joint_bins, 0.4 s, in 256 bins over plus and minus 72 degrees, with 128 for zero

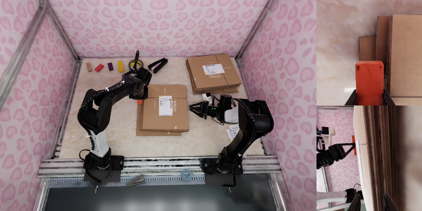R joints -3 104 29 31 -70 48, 308 -160 63, 28 93 -25, -9 -23 -97, 29. L joints -27 106 75 -42 -9 -27, 372 145 69, 31 2 -95, 3 -100 -1, 29. Camera -158 34 941, 48 0 -88, 3 -100 1

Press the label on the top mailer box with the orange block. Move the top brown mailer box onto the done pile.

128 128 129 126 129 127 66 121 128 128 127 125 119 33
